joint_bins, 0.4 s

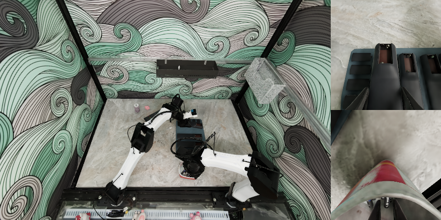R joints 58 91 53 -54 1 108, 133 -97 48, 1 -3 -100, -76 -64 1, 19. L joints -33 150 138 -48 38 47, 446 -114 87, -2 -74 -67, -100 2 1, 45. Camera -119 64 901, 64 -1 -77, 1 -100 2

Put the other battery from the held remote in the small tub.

128 122 142 109 128 128 48 127 128 114 142 128 127 109
